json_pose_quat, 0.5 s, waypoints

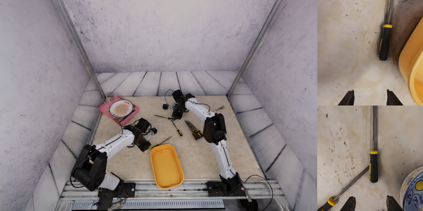R 467 -57 75, 18 20 -96, 94 -31 11, 36. L 236 154 71, 14 -18 -97, -76 -65 2, 39. Camera -133 60 888, 66 1 -75, -1 -100 -1
{"right": {"position": [0.467, -0.057, 0.075], "rotation": [0.026, -0.798, -0.587, -0.133], "gripper": 0.036}, "left": {"position": [0.236, 0.154, 0.071], "rotation": [0.055, 0.902, -0.416, 0.100], "gripper": 0.039}}

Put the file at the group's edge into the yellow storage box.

{"right": {"position": [0.484, -0.033, 0.032], "rotation": [0.072, -0.787, -0.582, -0.192], "gripper": 0.031}, "left": {"position": [0.255, 0.136, 0.069], "rotation": [0.155, 0.887, -0.432, 0.056], "gripper": 0.038}}
